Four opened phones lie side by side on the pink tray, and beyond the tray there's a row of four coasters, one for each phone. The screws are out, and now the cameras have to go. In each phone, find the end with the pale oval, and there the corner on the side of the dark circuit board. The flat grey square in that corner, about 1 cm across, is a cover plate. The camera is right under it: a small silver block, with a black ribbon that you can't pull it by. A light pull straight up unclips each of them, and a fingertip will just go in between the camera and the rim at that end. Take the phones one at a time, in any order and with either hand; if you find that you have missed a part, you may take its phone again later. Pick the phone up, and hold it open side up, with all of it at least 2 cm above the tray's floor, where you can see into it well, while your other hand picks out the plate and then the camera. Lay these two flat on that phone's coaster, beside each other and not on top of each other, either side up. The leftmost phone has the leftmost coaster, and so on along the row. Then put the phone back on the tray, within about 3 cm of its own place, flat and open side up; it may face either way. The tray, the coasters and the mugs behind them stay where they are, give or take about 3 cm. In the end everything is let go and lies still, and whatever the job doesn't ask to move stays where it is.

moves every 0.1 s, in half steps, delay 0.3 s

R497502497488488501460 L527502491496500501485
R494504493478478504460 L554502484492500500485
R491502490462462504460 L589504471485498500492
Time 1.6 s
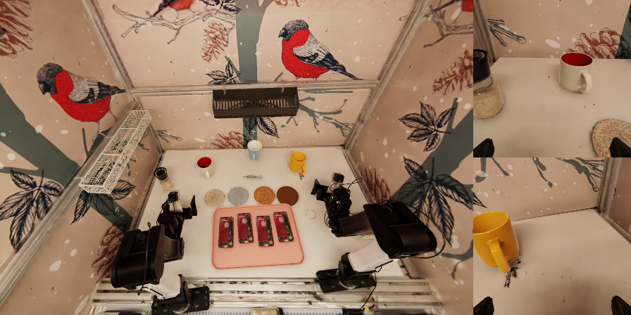C548 R596689380525520595596506473093 L431689363501521598600501499093

R485504489451448502467 L603508461481494499500
R474524480435438498476 L606520454475486500500
R463548468424430495493 L597536450467480500500
R455560456417426492500 L591540452466476503500
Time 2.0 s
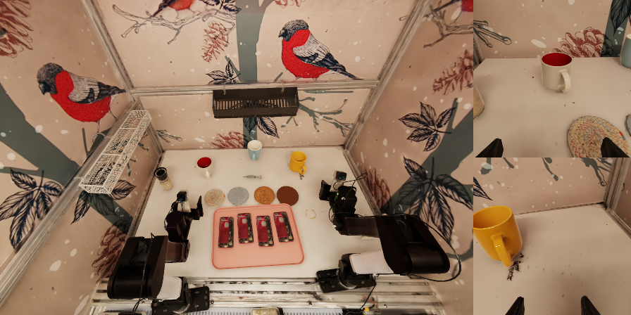C548 R597686380517527595598505481036 L444687361507522597600501493078

R457556447418424488500 L586528459468474504500
R458552443419426484500 L587520461472472505500
R463550437423426481500 L586522459472472505500
R468544432426428476500 L586528457471474508500
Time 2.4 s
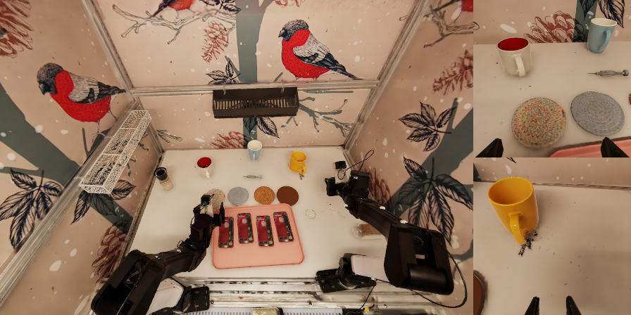C548 R596685381493553585600499509021 L468689353511533594599500489078

R472536431428430471500 L585528455471476509500
R476530430433430466500 L585524453473476509500
R478526429438430458500 L589524452475478508500
R486524429440432453500 L589524452476480510500
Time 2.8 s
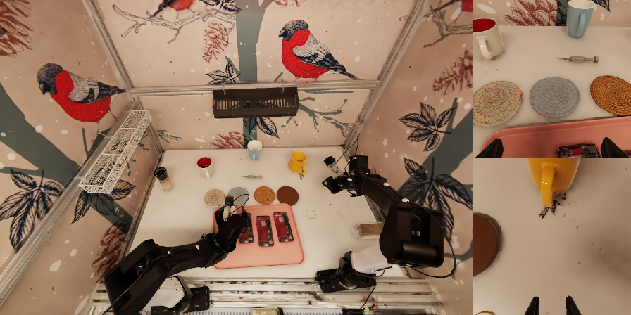C548 R593690378478579557591496541021 L490689346508544589600498492078

R495520431444434451500 L586524451476482510500
R502514437453442452500 L586520451476482512500
R508510442460450457500 L586518451476484512500
R510506450469468469500 L586522451477486514500
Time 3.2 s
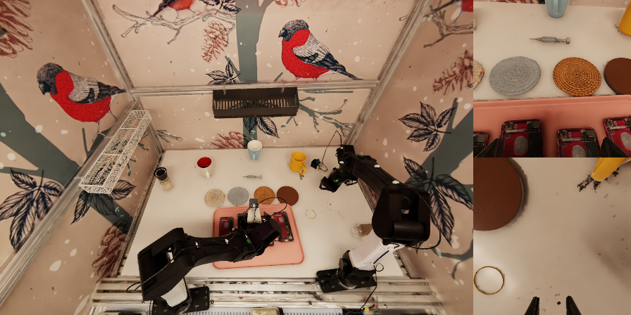C548 R590692374480593531574493567021 L509690340506554584600496495078

R511502462477482481500 L584530449475488515500
R511502470483492490500 L565546454475490517500
R507500478486494495500 L543558460477490516500
R503500481489496497500 L507562471482492517500
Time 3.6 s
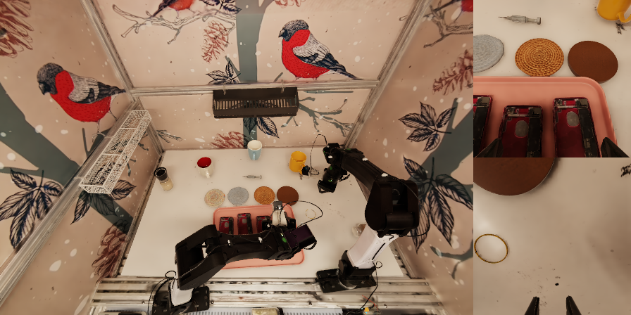C548 R589694369495599512552492585021 L534691333504563577600494500078

R501500481489498497500 L491558480486494516500
R500500484491498498500 L482538488491496515500
R499500488494498500500 L485522491495496512500
R498500494 L486512495496498509500
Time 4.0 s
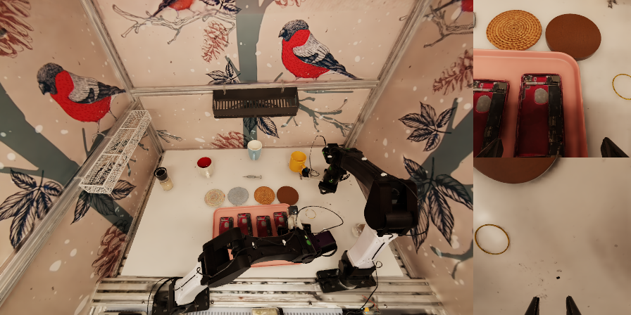C548 R590694368498600509550493586021 L545698328501570571600496503078

L486508495496498509500
L486508495499498511500
L486508495499498511500
L487508497498500509500
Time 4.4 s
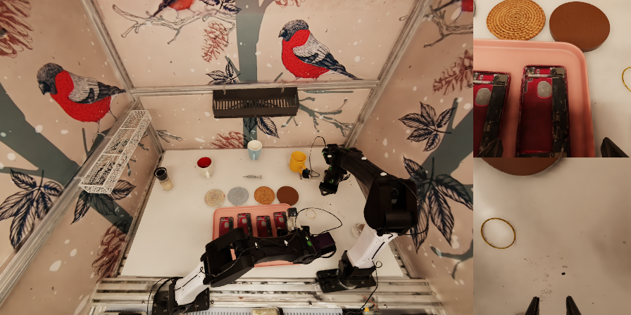C548 R590694366499600506549495587021 L544701328499572570600497505078

L489506497500500508500
L493502498
L496502499
hold
